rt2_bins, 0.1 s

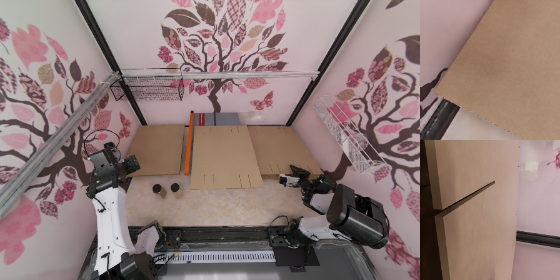R 310 -403 84, 93 11 -34, 35 -1 94, 36. L 268 455 247, 67 35 -66, 46 -89 0, 75. Camera -58 63 800, 64 0 -77, -2 -100 -1

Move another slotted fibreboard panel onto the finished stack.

0 125 128 125 124 148 122 128 128 128 128 128 128 128 46
